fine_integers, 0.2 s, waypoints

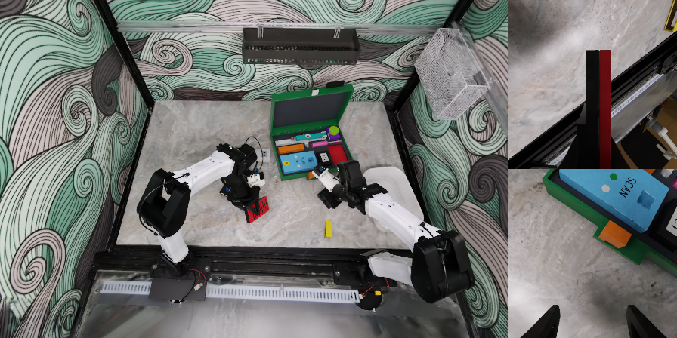R 274 -190 76, 47 26 -84, 68 -72 15, 61. L 172 65 106, -43 -42 -80, -25 -79 55, 18. Camera -159 45 956, 50 3 -86, 3 -100 -1
27380,-19000,7620,-27245,-11530,-8540,6137,17193,6512,10577,25163,-4990,-4888,1766

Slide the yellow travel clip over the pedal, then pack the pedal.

23036,-20438,6954,-26486,-14701,-6097,8180,17193,6512,10578,25148,-4988,-4870,0
